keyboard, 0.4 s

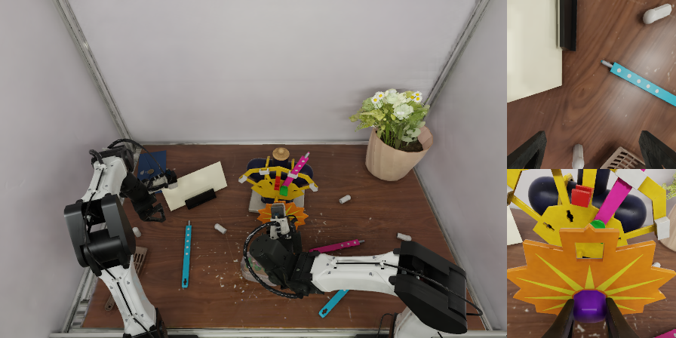R 71 741 424, 9 34 94, 99 -16 -4, 29. L -319 783 499, 29 96 2, 52 -14 -84, 91. Camera 885, -1 76 65, 100 2 0

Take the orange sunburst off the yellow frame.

R> d101 f31 k18 q8 l17 x29 L> d99 r8 s41 k5 e15 j6
